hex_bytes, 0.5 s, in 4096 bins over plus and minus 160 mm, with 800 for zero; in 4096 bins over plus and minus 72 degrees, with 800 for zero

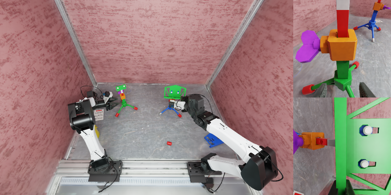R 255 606 491, -11 41 90, -2 -91 41, 11. L -213 736 554, 89 23 40, 41 1 -91, 46. Camera 863, 2 78 63, 100 -3 0

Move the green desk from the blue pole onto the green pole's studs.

8068048017FE7FE7FDFFF8008008008008008007E0
